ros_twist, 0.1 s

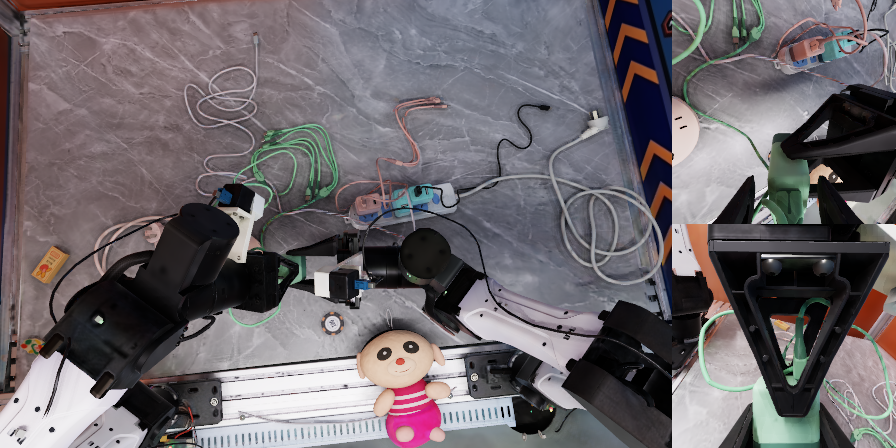R 194 53 161, 9 99 -10, 96 -6 28, 40. L 193 78 180, 18 -54 -82, -19 -84 50, 45. Camera 139 5 768, 18 -2 -98, -9 -100 0

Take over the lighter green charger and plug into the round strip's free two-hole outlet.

right_twist: {linear: {x: 0.000, y: 0.000, z: 0.000}, angular: {x: 0.00, y: 0.00, z: 0.00}}
right_gripper: {position: 0.000}
left_twist: {linear: {x: 0.000, y: 0.000, z: 0.000}, angular: {x: 0.01, y: -0.02, z: 0.00}}
left_gripper: {position: 0.040}
